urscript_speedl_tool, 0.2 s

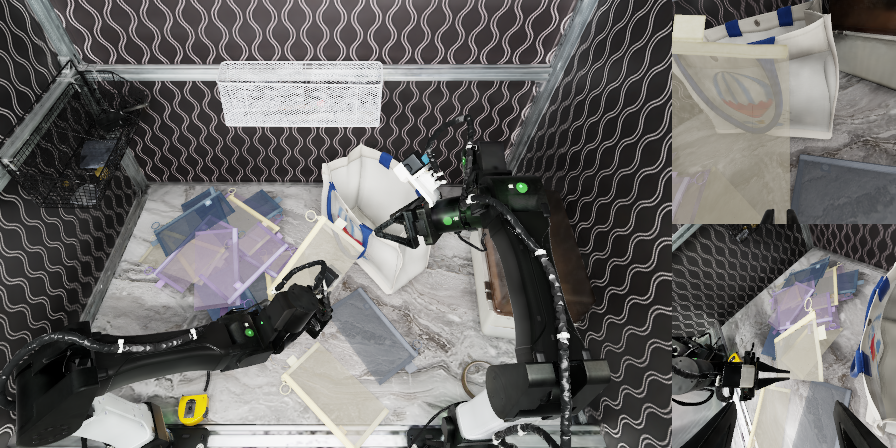R 100 531 429, -82 52 24, 49 43 76, 71. L -23 726 394, 46 50 73, 75 22 -62, 10. Camera 885, 0 78 63, 100 0 0

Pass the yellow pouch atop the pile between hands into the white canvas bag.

speedl(in_tool([0.000, 0.000, 0.000, 0.00, 0.00, 0.00]), a=5) # right
rq_move(64) # right
speedl(in_tool([-0.004, 0.034, 0.005, -0.03, 0.05, 0.02]), a=5) # left
rq_move(255) # left
